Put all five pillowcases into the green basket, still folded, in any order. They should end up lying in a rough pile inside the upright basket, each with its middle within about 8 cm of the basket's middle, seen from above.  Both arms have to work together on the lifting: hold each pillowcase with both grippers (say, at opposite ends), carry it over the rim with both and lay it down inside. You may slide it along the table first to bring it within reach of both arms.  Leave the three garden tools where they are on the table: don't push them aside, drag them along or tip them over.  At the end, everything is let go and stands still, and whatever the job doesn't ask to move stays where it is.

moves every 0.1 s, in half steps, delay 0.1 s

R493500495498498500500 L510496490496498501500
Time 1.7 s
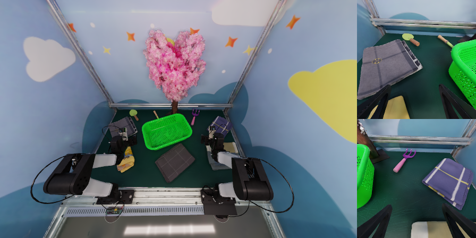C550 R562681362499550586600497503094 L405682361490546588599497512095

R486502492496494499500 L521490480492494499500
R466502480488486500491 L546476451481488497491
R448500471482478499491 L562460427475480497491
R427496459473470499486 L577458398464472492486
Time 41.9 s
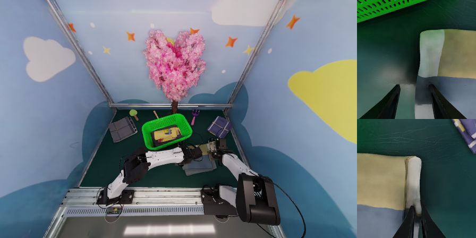C550 R567697329503592540598489517010 L505695319487595527598508518060

L507530507501498496460
L505528503500498498460
L496526501496498503460
L487524496495498507479
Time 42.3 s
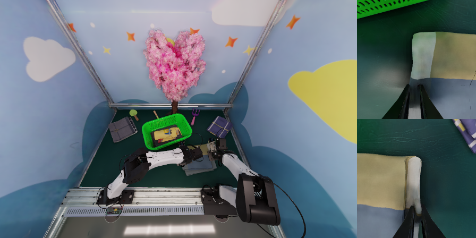C550 R567697329503592539598489517010 L508696320493595530598502519015

L485522497495500507491
L487522494495500507491
L487522494495500507491
R500490500 L491502496495500507491
R502480500 L495484495495498507491
R502450500 L495454493495498507491
R500424500500498500491 L495426493497498505491
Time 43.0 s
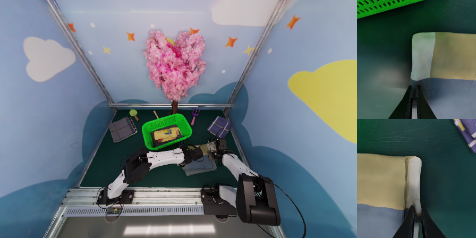C550 R567696328503592539598489517010 L508696320491595530598504518010

R499404504 L493400493
R499400506 L493380497500496500491
R499418508504496499491 L488390500
R500434510506498499491 L484402501
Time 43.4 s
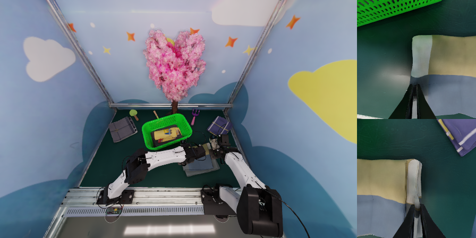C550 R566685327502593537598491518010 L509688318489596528598506518010

R500456512506498499491 L482432501
R501468514508498499491 L486442503504496497492
R501472518510498498491 L489448508505496495492
R504472520509498496491 L492448510507496495491
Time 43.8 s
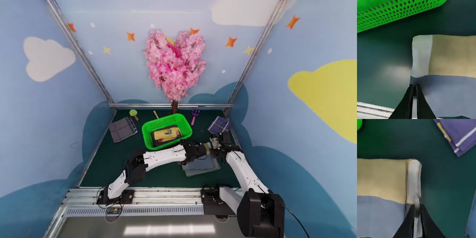C550 R566682326501594535598492518010 L508684317487596525598509518010

R504470522511498496491 L492448512507496495492
R504470524511498496491 L494448513507496493492
R506474521511500496491 L494450513507496493492
R506478521512500498491 L496454513507498493492
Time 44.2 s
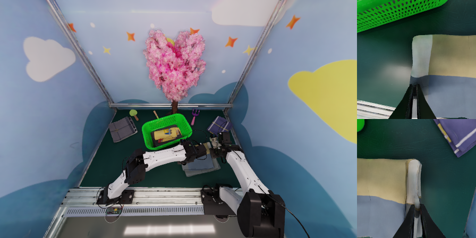C550 R565681326501594535598491519010 L508683317487596525598509519010

R505484517510500498491 L496462511507498495492
R505490513508500499491 L498478509506498497492
R504496511 L499496506
R503498507 L501506504
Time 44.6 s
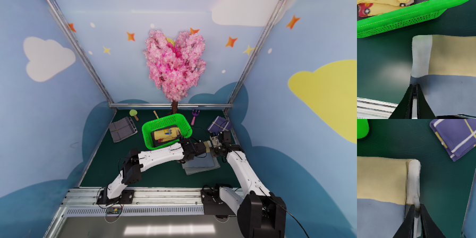C550 R565679328502592538597490520010 L507677318489595528598505520010

R503500506 L500506502
R503500504 L502506502
L502506500
L502506500
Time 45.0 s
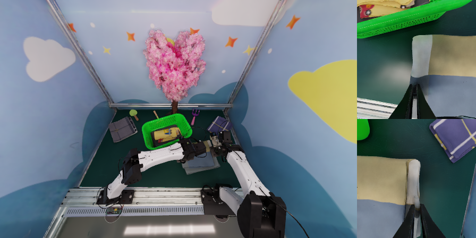C550 R565678328502592539597490520010 L507677318489595529598505520010

L502506500
L502506500
L502506500
L502508498
L502508498
R498488500 L499494496498498500492
R496474503498498500491 L499478494
R481440518498492500491 L483446497498492500492
R463412529498488500491 L467420500496488503492
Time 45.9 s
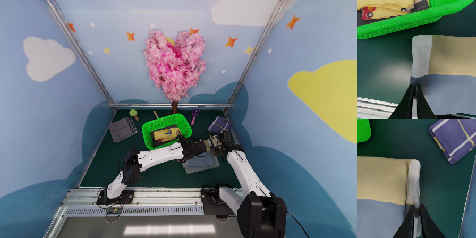C550 R566676330502592540597489521010 L507674319490595529598504521010

R429410554496488501491 L431416521495486505492
R403422567494490501491 L403420536495486505492
R385454580491494504491 L380442555493490505492
R382474587491498504491 L375448570494496501492
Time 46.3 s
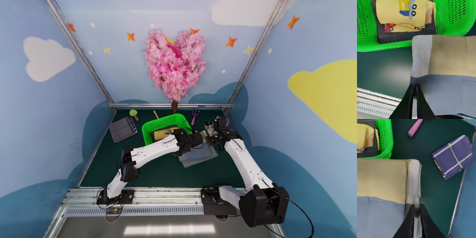C550 R554660341499590543594487530010 L498663326486595529595505531010

R387492592490502502491 L377460582496500499492
R392502595492504499491 L386478588495502497492
R398510596491504498491 L393492593497502496492
R402514596491504496491 L397498592497502494492
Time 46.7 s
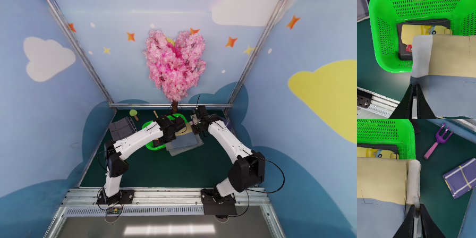C550 R532657360494591542593490536010 L476657341482595527593507536010

R407514591491502496491 L404498587499502492492
R410514586493502493491 L409494582501502492492
R427520568493502493491 L427498566501502492492
R441526556491502494491 L441502554501502492492
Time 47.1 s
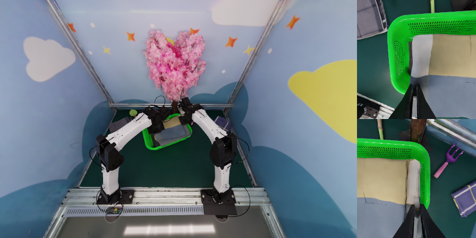C550 R513657378491590542591490540010 L458658356480595525591509541010

R465550533491504494491 L464528535501504492492
R479574520490504492491 L478554526501504492492
R497612505490506492491 L496592511499506492492
R505638503493506493491 L504606509502506491492
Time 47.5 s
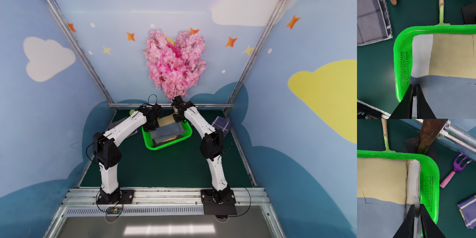C550 R504663385491591541590491542010 L450665362479595523590510542010

R509640502495506493491 L508598509506506491492
R510612508501504496491 L509582515510504490492
R509578515504504497491 L508554523513504492492
R511566514504504497491 L510540521513504492492
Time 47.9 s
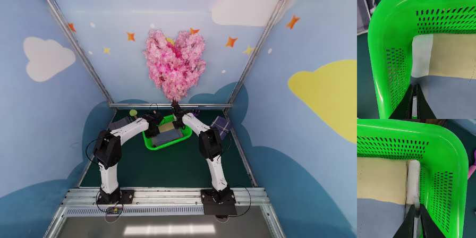C550 R504681384492593537590491542010 L449682361480596520591510541010

R512552510501504496491 L512528518511504492492
R513550506499504496491 L511522514507504495492
R513542504497506494523 L510512512507504495524
R513538502497506494523 L510510508505504495524
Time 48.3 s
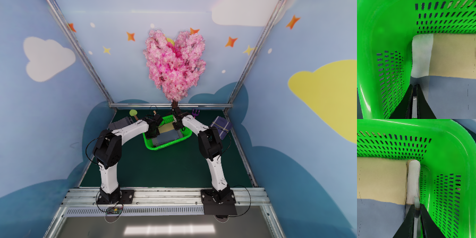C550 R503685385492591540590490542012 L449686362482596522591508542012

R512534500495504497518 L511510506503504495518
R507536493493502497500 L516508507505506495500
R504538489491502498500 L520506507505506495500
R503538485489502498500 L520506507505506495500
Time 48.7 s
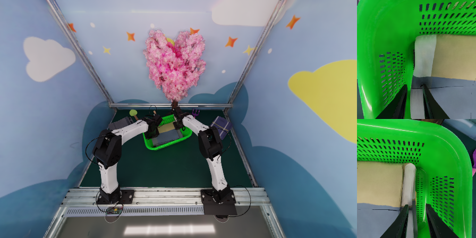C550 R505685387494590542591488540031 L448687362481596522590508542032

R501536486489500498500 L517504505503506495500
R502526487492500499500 L513502506503504495500
R501514492 L511502502
R497504494 L508502499
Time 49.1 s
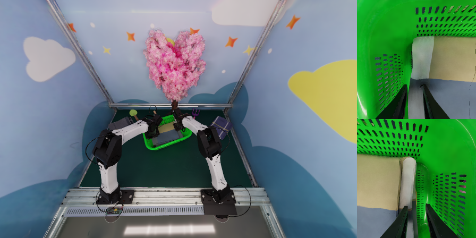C550 R505689386495592539591488540031 L448687363482595524591506542032

R497502494 L507502497
R497502496 L506500497
R499502496 L506498497
R499502496 L504498497
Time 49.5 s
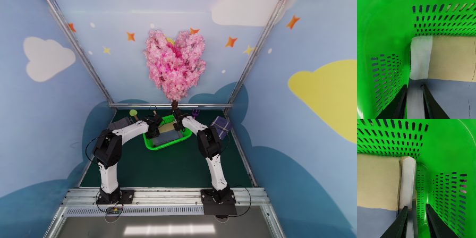C550 R505689386495592539591488539031 L449688363483595525591506541032

hold
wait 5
R502486498 L500486500
R502470498 L500476500
R516430497498504500500 L509444494
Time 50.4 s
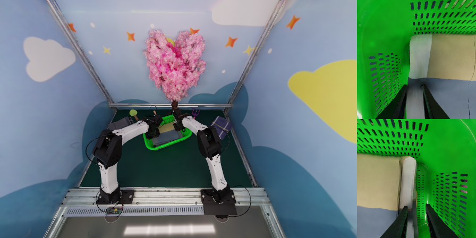C550 R505690386495592539591488540031 L449688363483596524591506541032

R528390497498510502500 L519412490502504500500
R570360503501524508500 L548390473504508497500
R609346506502536512500 L566384451505510495500
R651368500503546514500 L583404432503512495500
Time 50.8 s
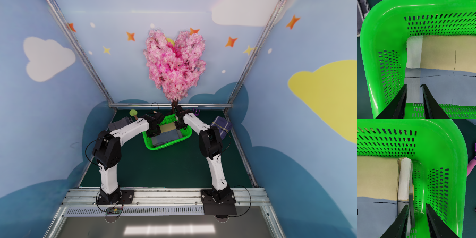C550 R510682384496594533593492535031 L454678361485596525593505537032

R669388499505552515500 L589428422501510496500
R672426494506552513500 L591458422499508496500
R667460491506552511500 L590476426499506496500
R660486495508550511500 L591492432501504496500
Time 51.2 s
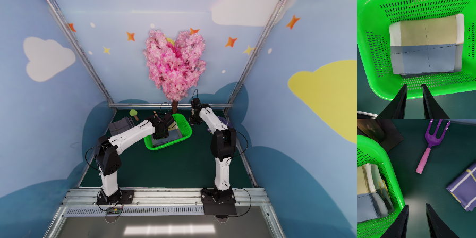C550 R539670384500595532600498508031 L472667349490595528596502527032

R657494503512548510500 L592504436501504496500
R657494513518548507512 L595522442499502496512
R659492521523546504512 L595536444497502496512
R657496524524544500515 L594546448497500496515
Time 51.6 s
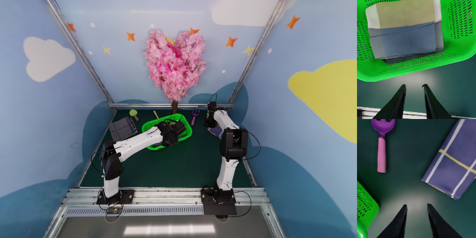C550 R566678380504596526598502480039 L488667337496596529598498519040

R657502526524544498509 L594550448499500496509
R658512528524544496513 L599556451499500494512
R658530528519542494509 L601562455501502492508
R641546525515538495505 L593566462501500492505
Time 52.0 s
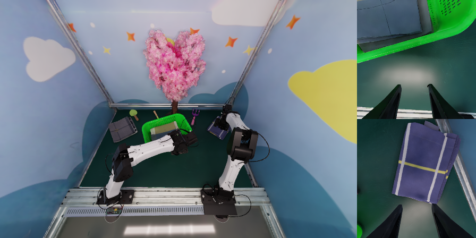C550 R594683380511594531588505453059 L505675326498596528599498514059

R624548520511532494500 L580568469501498492500
R588526524513522494500 L560554483501496492500
R564504527513516492500 L545542492501496492500
R538484532515508491500 L529524503501496494500
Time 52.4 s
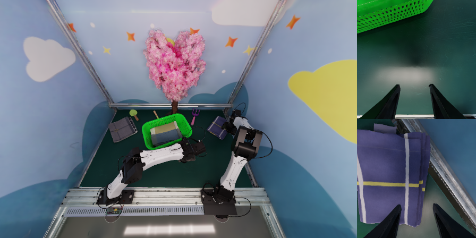C550 R609693378514595528581505441059 L514684320500596527599496511060

R524476532513504492500 L520514507501496494500
R520470531513504492500 L514510510
R520470531513502492500 L510512508
R520472529513502492500 L507512507
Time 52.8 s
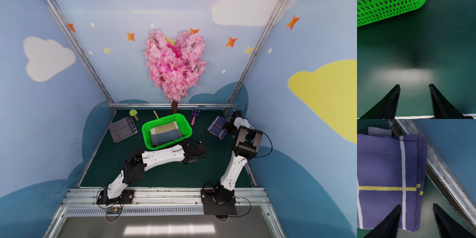C550 R610694378515595528580506440059 L516685319502596528599494511060

R517472527511502492500 L507512507
R515476524511502492500 L505512505
R511486516507502493500 L505510503
R509496504 L503504504
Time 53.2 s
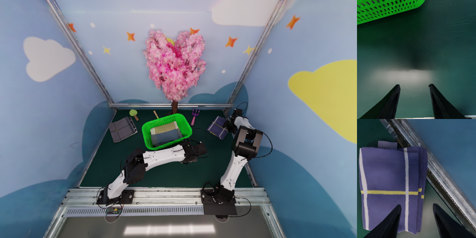C550 R612691382517593533580507440059 L517686320503596528599494512060

R506498499 L503498504
L500496502
hold
hold
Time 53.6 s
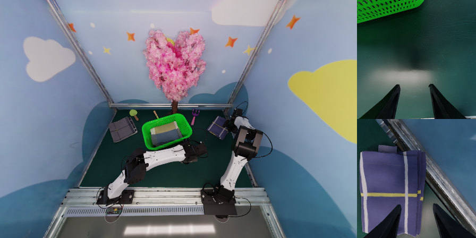C550 R613691382519592533579506439059 L517686320503596528599493513060

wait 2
R506510499498502502500
R512520500498504502500
R512536500
R508550501
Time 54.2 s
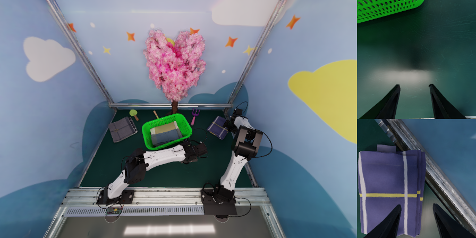C550 R613692382519593533579506439059 L517686320503596528599493513060

R506552501
R504556497
R499552494
R499546494
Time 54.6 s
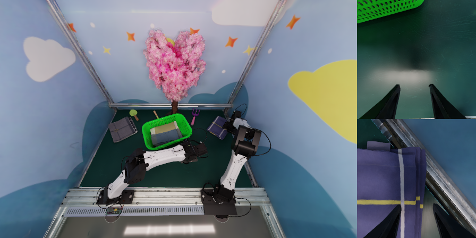C550 R614698383519592533579506438059 L517686320503596528599493513060

R499532494498502502460
R498532488496502503460
R495532485494502503460
R495532483493500503479
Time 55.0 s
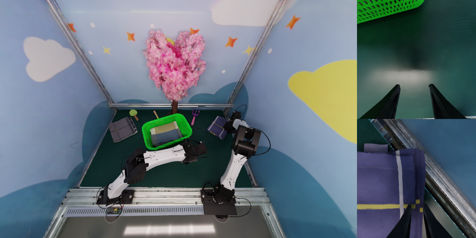C550 R615699385521591536578507438015 L517686320503596528599493513060

R492532481491500506491
R490530481491500506491
R492530481491500506491
R488514478491496506491
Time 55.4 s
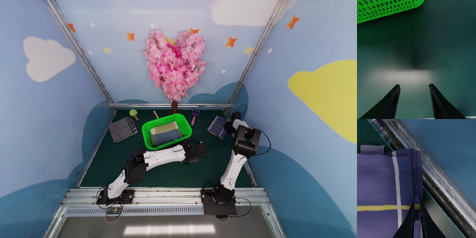C550 R615699385521591536578507438010 L517686320503596528599493513060

R483496475491494506491
R467496455491488504491 L500500500
R453496435491482504491
R433494411491472504491 L500502500
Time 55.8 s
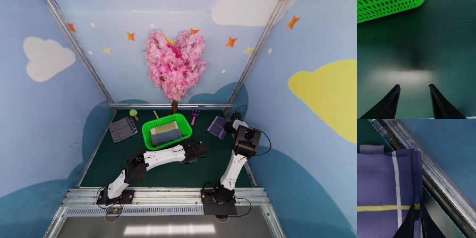C550 R614699383521591537579507439010 L517686320503596528599494513060

R419492403491466504491
R410492399493460503491 L500504502
R404492402494458503491 L502504502
R397490407494454503491 L504502501
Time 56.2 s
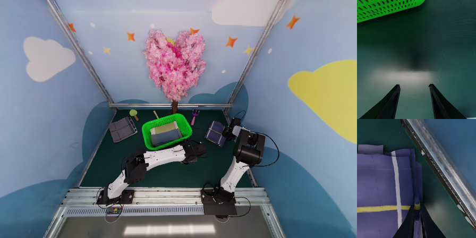C550 R605699368516591537585506448010 L516687320502596527599494513060

R394490410496454503491 L504502501
R392490414496452503491 L505504503
R394488414496454503491 L505504503
R395488416498454502491 L505504503
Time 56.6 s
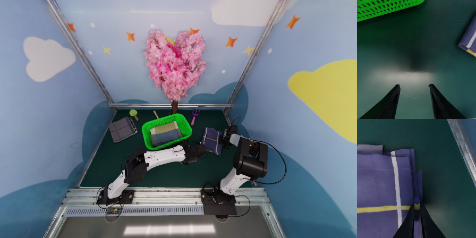C550 R592699353510592538593505464009 L516688320502596527599495513060

R392488414499454504491 L505504503
R393486416499454504491 L504504501
R393486418499456504491 L504504501
R395486418498456502491 L504504501
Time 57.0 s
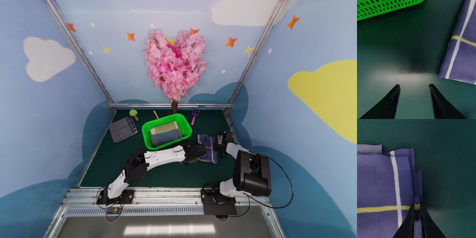C550 R577699340502592538598505483009 L516688320502596527599494513060

R398486419498458502491 L504504501
R410484431501464504491 L505502503
R424484443501470504491 L507502503
R446484461503478504491 L507502503
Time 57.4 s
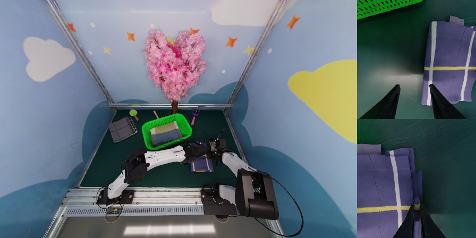C550 R563699327494593537600505502009 L516689320502596527599494513060

R461484475503484504491 L504502501
R475484488503490504491
R483484495503494504491
R487484498503496504491
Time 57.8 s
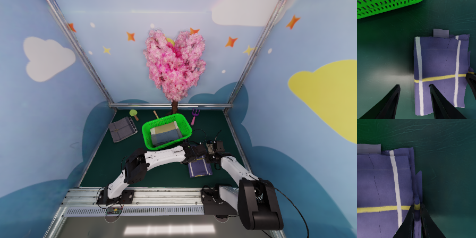C550 R558699323492593535599505509009 L516689320502596528599494513060

R487482498505496503491
R487482498505496503491
R487484498505496503491
R491484504505496503491
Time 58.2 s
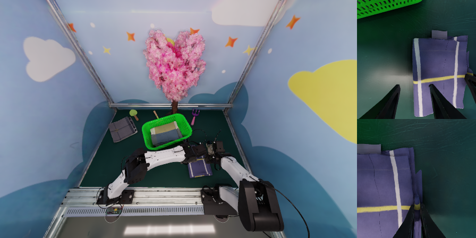C550 R557699322491593535599506510009 L517689320503596528599493513060

R494486509
R496490509
R498490511
R498490511
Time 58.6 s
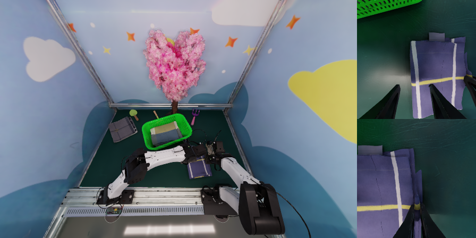C550 R557698322490593535599507511009 L517689320503596528599493513060

R500492510
R500494510
R502494510
R502494510
R502494510
R501496508
R501498506
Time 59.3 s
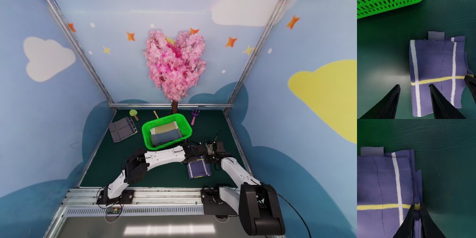C550 R556697322489593536599507511009 L517689320503596528599493513060

R501498504
R501500504
hold
hold
hold
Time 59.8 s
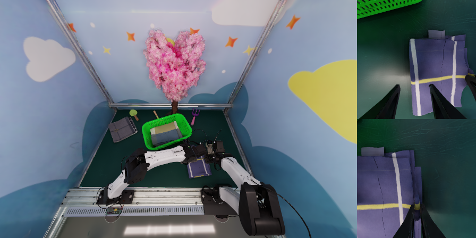C550 R556697323489592537599507511009 L517689320503596528599493513060

hold
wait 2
L498512498
L495524497
L498536498
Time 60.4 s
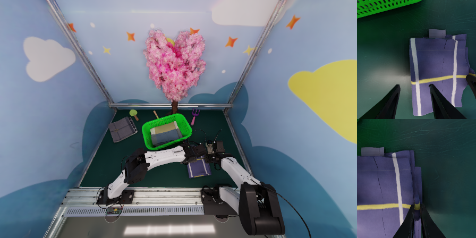C550 R556697323489592537599507511009 L516690320502596528599494513060

L502540500
L509538502
L509542502
L511536502
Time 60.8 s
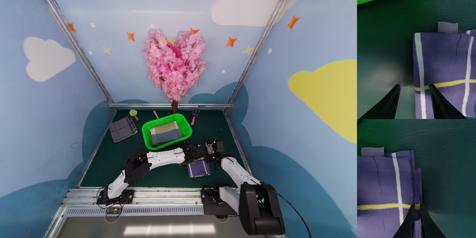C550 R556697323489592537599507511009 L515696319502596527599495513060

L511534502
L509524502500500500460
L504520501500500502460
L500520498499500504460
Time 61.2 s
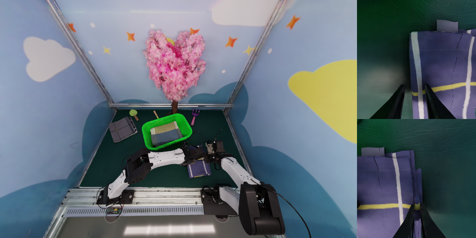C550 R556697323489592537599507511009 L517698320505596529599491513032

L493522495497500507479
L491522496498500509491
L491522496498500509492
L493522495497500507492
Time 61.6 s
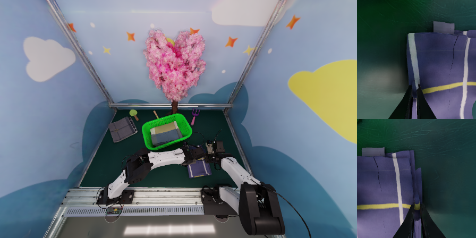C550 R556697323489592537599507511009 L517698320506596529599490513010

R500490498 L495496497497500507492
R500478498 L498472498
R500452498498498500491 L497442496499498504492
R500428498500496500491 L499416494500496502492
